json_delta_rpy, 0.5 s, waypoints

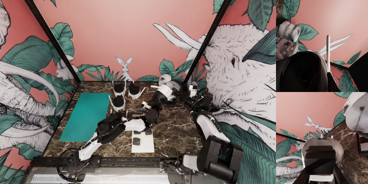R 402 -284 239, 75 62 -21, 14 -47 -87, 41. L 391 -150 213, 98 -13 15, -7 49 87, 16. Camera -56 -34 795, 64 3 -77, 6 -100 1

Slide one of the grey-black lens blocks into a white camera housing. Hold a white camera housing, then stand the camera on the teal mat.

{"right": {"position": {"x": -0.2, "y": 16.9, "z": -6.3}, "rotation": {"roll": 1.3, "pitch": 2.8, "yaw": 1.1}, "grip": 0.00}, "left": {"position": {"x": -0.1, "y": 7.4, "z": -3.4}, "rotation": {"roll": -0.4, "pitch": 0.7, "yaw": 2.5}, "grip": 0.00}}
